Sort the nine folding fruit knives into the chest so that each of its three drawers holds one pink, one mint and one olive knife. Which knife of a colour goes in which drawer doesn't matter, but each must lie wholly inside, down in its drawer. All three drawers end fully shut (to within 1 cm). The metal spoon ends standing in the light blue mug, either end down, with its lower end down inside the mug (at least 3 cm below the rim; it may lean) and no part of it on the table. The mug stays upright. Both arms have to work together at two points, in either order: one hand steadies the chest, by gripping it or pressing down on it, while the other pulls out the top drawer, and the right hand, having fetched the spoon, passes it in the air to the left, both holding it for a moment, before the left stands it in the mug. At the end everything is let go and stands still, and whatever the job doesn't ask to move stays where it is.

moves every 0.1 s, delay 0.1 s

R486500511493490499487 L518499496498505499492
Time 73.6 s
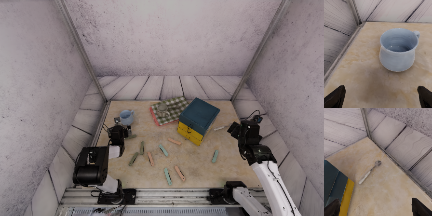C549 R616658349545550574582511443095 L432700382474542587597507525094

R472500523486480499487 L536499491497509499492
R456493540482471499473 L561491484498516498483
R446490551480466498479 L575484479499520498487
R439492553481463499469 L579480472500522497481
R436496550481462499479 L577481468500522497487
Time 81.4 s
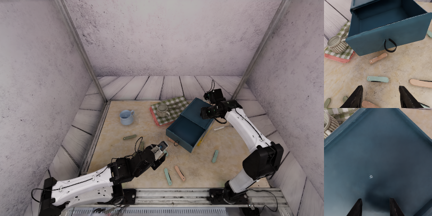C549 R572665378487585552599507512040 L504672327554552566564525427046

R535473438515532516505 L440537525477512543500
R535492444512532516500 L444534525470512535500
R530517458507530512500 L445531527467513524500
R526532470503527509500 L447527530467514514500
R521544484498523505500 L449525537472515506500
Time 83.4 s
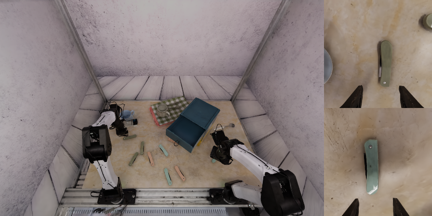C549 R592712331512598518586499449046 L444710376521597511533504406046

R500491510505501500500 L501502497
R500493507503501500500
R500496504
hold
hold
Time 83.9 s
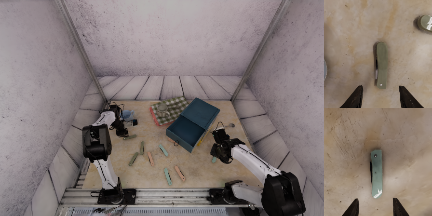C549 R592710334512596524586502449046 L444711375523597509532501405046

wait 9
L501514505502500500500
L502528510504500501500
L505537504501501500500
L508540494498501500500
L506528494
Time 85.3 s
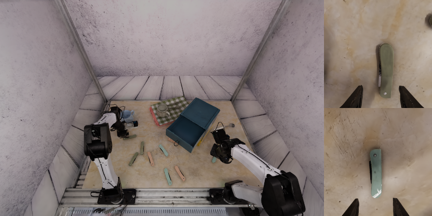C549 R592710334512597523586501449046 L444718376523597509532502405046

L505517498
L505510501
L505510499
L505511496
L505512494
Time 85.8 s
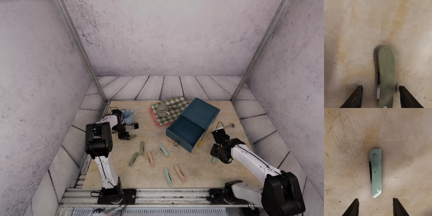C549 R592710334512597523586501448046 L444723376523597510531502405046

L505513493
L505513493
L505512492
L505514490
L505514489497500500460
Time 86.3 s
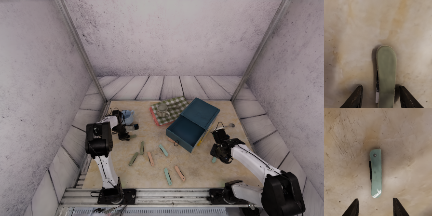C549 R592710334512597523586501448046 L444725376523597510531502405046

L506514490497500500460
L504514493498500501473
L504514492498500501478
L504514492498500501478
L504514492498500501478
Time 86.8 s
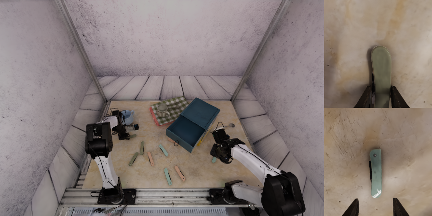C549 R592710334512597523586501448046 L444725375524597510532502405023

L504514492
L504514492
L504514492
L504514492
L504514492
L504514492
L504514492
L504514492
L505497486493500500490
L507481480490500500490
L506461485492500500490
L505443492496500501490
L504441500502500501490
L503445503505500501490
L504464498503500501490
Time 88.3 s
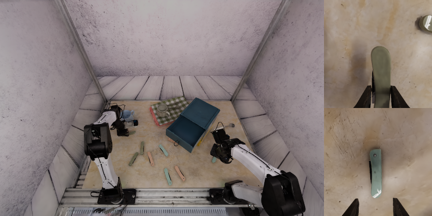C549 R592710334512597523586501448046 L445711376524597507531499405023

L504481494
L505490492
L504491494
L504491496
L504491497
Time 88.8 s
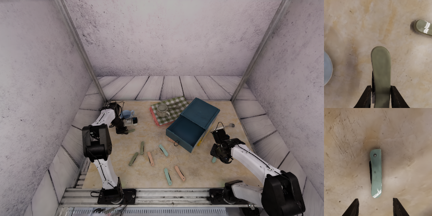C549 R592710334512597523586501448046 L445707376524597507532499405023

L503491497
L502493498
L500497498
L500502498
L500504498
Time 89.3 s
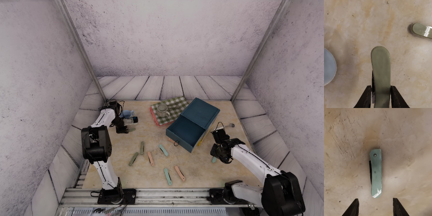C549 R592710334512597523586501448046 L446704375523597509531502405023

L500503499
L500503499
L500502500
L500502500
L500502500
L500502500
L500502500
L500502500
L500502500
L500502500
L500502500
L500502500
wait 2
L513492504502504501490
L527483509504507502490
L547467514509513503490
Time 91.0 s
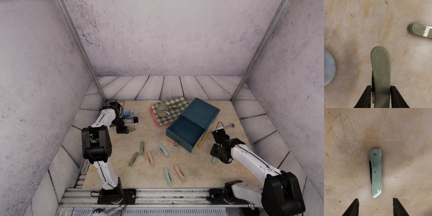C549 R592710334512597523586501448046 L447704375523597508530501405023

L560453520514515503490
L566444517517516502490
L567440511518515501490
L565436502518514499490
L564432497519513498490
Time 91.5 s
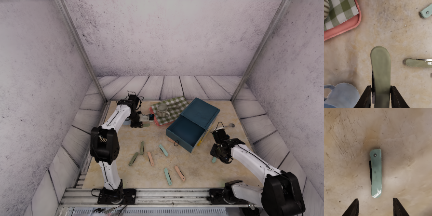C549 R592710334512597523586501448046 L475691380524596516505515401023

L563430491519513496490
L564430488519513495490
L566434486519513493490
L569438485519514492490
L574448486518514491490
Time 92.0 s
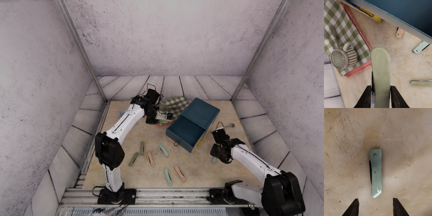C549 R592710334512597523586501448046 L504671374533591527482534407023

L579456490517514490490
L581474495514512491490
L582492499510511492490
L567514501505508496490
L553523502502506499490
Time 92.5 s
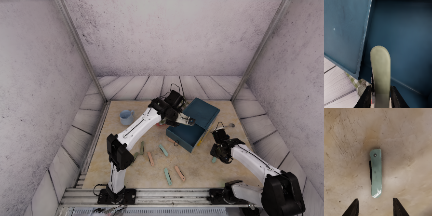C549 R592710334512597523586501448046 L536663365546584529465547419023

L530531505499502502490
L517533509498499503490
L507530510498498503490
L505527509498498503490
L504519508
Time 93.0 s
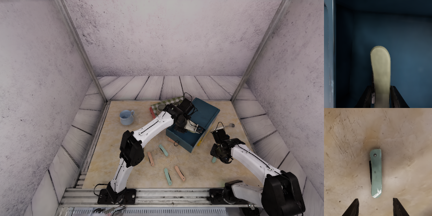C549 R592710334512597523586501448046 L545679364540589521458538418023

L504512507500498500490
L503503507
L504498508502498498490
L505498508502498498490
L505498508502498498490
L505497508502498498490
L505497508502498498490
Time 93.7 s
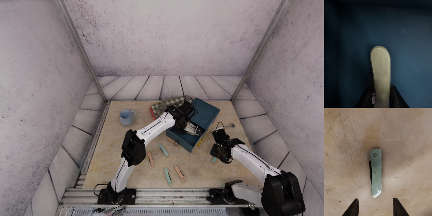C549 R592710334512597523586501448046 L545684364537591519457535417023

L504497507502499498490
L502497505
L502498504
L501498502
L501498501
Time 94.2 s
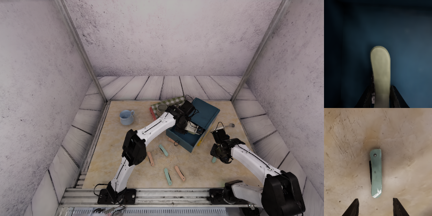C549 R592710334512597523586501448046 L546684365538590520458536417023

L500498501
hold
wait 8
R500513513504500501500 L500499499500500500514
R501526526507500502500 L500499499500500500508
R503537518503501501500 L500499499500500500507
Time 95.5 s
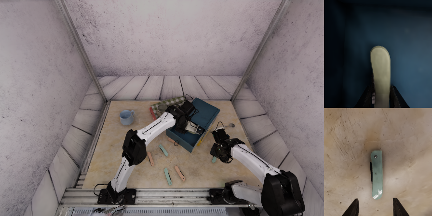C549 R593711336512596524585502448046 L546683366539590521458537417028

R505540504498500500500
R503526500 L500485500503500497500
R501515502502499500500 L500470500505500494500
R499509502503498500500 L500448501508497489500
R499509500 L500427502511494484500
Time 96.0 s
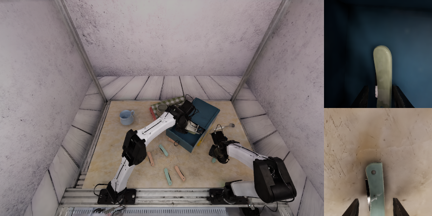C549 R594722338513597523584502446046 L546682366539589521459538417031

R500510496 L485411495509484477500
R500510495 L469406488506474473500
R500510494 L446423474500467472505
R500510494 L433441469495462472505
R501510493 L427466466491461471507
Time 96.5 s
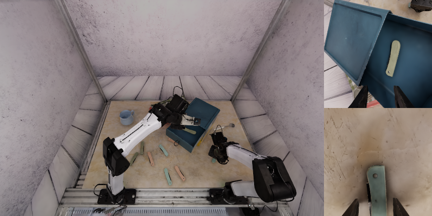C549 R594723339512596525584503446046 L536656359553576537488549414034

R501511491 L428480465490460469500
R501509492498499500460 L430498464489461467506
R501508492498499500460 L432508464489461464500
R499508493498499501474 L438522468489463463505
R499508493498499501479 L442532471490464462500
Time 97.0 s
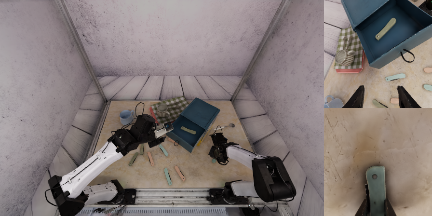C549 R595724338513596525584502446023 L505655340556564552543531415043

R499508493498499501479 L453541478491469465505
R499508493498499501479 L461546482492473469500
R499508493 L474538491495480476500
R499508493 L483532496497485482500
R499508493 L491514503500490489500
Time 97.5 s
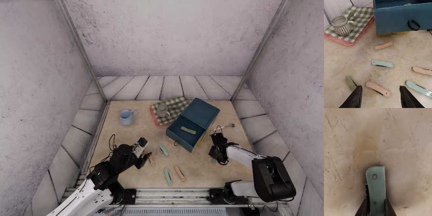C549 R595724338513596525584502446023 L486675327557552563574501432048

R499508493 L496502505502493492500
R499508493 L498494507503495495500
R499508493 L499494506503496496500
R499508493 L498496505503497497500
R499508493 L498497505503497497500
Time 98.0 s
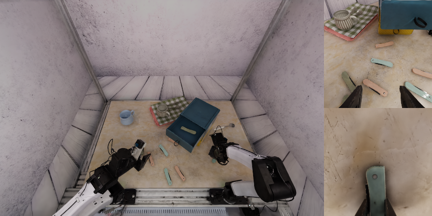C549 R595724338513596525584502446023 L485678327557550565577494437048

R499508493 L499498504503498498500
R499508493 L499499503
R499508493 L499499502
R499508493
R499508493
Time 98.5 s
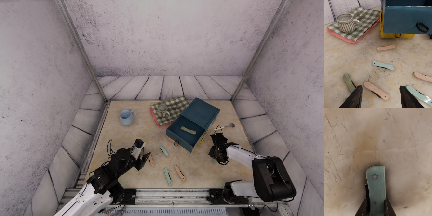C549 R595724338513596525584502446023 L484677329557546568578494438048

R499508493
R499508493
R500494486493499500490
R502481479488499499490
R501461485491499500490
R500445495497499500490
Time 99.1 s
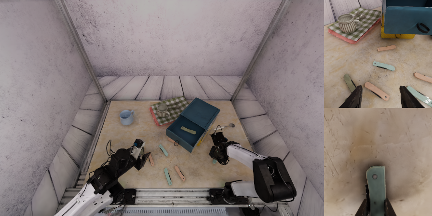C549 R595721336513597520584499446023 L484677329557546568579494439048

R499448501502499501490
R500459500502499501490
R500481494
R500493491497499500490
R500498492497499499490
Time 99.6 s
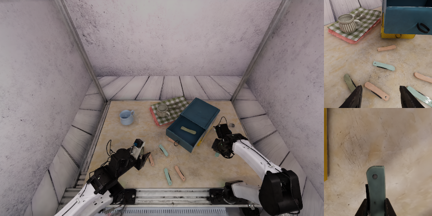C549 R594705339512596525584503446023 L484677329557546568579494439048

R500498495
R500498498
R500497499
R500497500
R500497500
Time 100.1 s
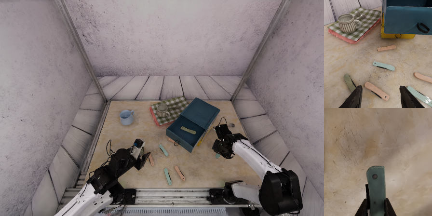C549 R595705338512597522584501446023 L484677329557546568579494439048

R500498501
hold
hold
hold
R497484492499492500490
R494468483498485500490
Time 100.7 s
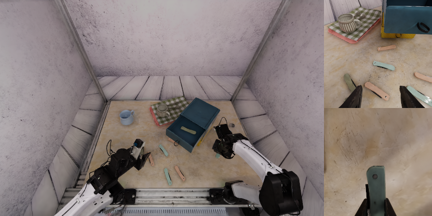C549 R595704337512597522585501447023 L484677329556547568579494439048

R488443479503477501490
R482429476506471502490
R473425479506462501490
R466427483503455499490
R453441502498449496490
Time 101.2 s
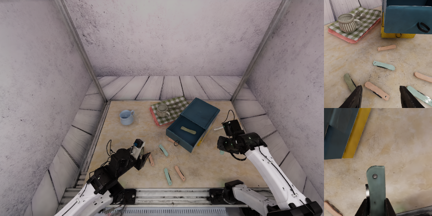C549 R587672334500591541598508483023 L484677329556547568579494439048

R443454517494446494490
R432476530491445492490
R425493537488446491490
R420507536490448492490
R417507534494450495490
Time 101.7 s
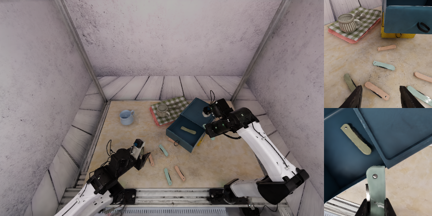C549 R565658346486594532591499541023 L484677329556547568579495439048

R424518532498460499490
R431529532501470502490
R457548518499482502490
R475557509499490502490
R491557497496495501490
